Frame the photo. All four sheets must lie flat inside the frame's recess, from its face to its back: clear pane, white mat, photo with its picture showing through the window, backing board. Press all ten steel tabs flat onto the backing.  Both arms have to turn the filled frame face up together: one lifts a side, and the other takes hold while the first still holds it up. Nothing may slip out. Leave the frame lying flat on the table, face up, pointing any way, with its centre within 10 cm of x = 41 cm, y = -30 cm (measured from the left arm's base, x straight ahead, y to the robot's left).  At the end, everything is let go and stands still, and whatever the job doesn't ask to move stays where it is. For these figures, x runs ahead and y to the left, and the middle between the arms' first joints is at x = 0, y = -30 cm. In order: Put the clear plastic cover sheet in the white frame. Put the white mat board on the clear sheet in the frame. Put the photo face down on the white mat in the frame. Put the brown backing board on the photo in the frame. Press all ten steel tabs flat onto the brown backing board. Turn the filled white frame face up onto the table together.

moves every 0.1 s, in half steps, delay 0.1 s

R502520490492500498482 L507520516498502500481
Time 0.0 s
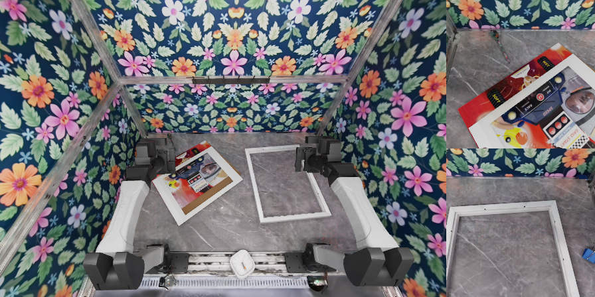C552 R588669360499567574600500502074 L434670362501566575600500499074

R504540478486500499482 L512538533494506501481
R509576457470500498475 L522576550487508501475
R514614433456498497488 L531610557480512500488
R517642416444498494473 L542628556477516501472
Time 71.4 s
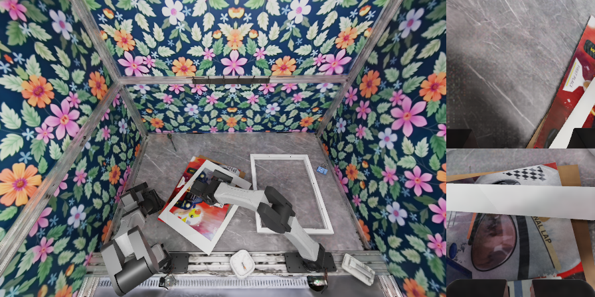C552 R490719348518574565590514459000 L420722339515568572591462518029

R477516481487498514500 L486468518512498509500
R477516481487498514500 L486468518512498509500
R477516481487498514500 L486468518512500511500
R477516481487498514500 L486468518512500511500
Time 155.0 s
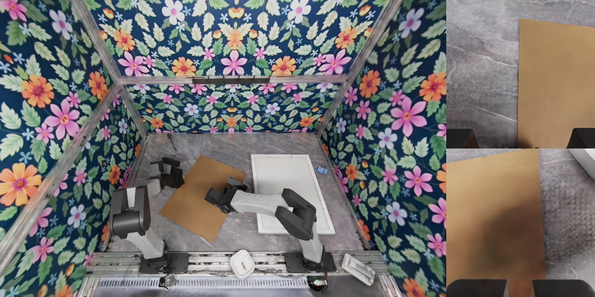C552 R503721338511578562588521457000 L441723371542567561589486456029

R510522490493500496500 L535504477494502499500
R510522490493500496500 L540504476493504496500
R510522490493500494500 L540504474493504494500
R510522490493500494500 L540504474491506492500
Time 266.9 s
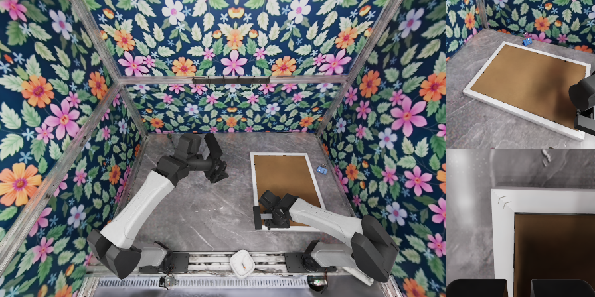C552 R563716312499600503498497600000 L502653344583548529534498406058

R502500511
R502500511
R495486515507500508500
R490472520515500515500
R483466523515518517500
R481468521509536514500
R477480520498560510500
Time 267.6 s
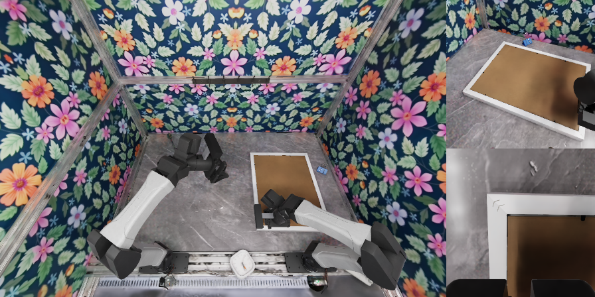C552 R562713313494599509499491600000 L502653344583548529534498406058

R468482524494578509500
R464486527490590508500
R462490525488596508500
R457490528488598508500
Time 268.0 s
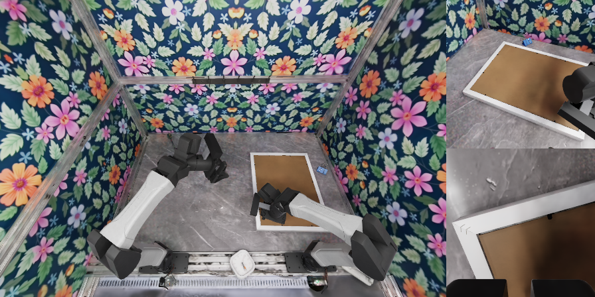C552 R559712317494599509532493594000 L502653344583548529534498406058

R455490528488600508500
R452492533491600506500
R452492535491600506500
R448492542492600507500
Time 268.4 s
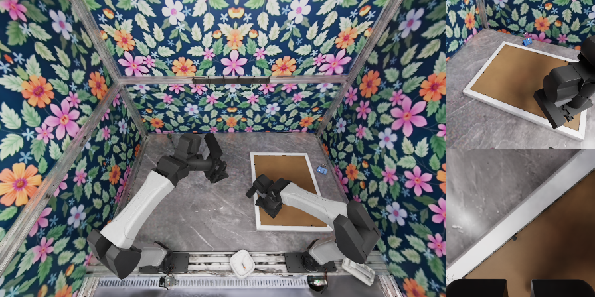C552 R554712321496600506571499571000 L502653344583548529534498406058

R447494546492602507500
R448496553494602507500
R450498555492602507500
R460504543491582504500
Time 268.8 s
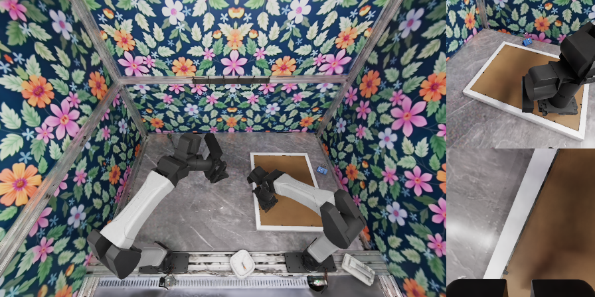C552 R547712327496600506595502532000 L502653344583548529534498406058

R471508533492562500500
R483506521494538501500
R490500518496524501500
R494496517498516502500
